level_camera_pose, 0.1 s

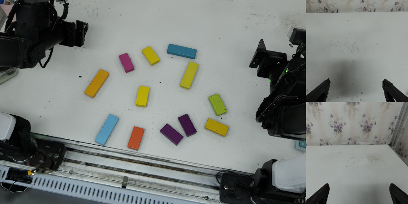R 329 589 443, 21 18 96, 98 0 -21, 91. L -237 625 553, 25 55 80, 96 -3 -28, 80. Camera 720, 0 90 43, 100 0 0
R582647361521518596598500479091 L441656388525555580596497472080

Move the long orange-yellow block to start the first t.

L444657380524569568595498469075
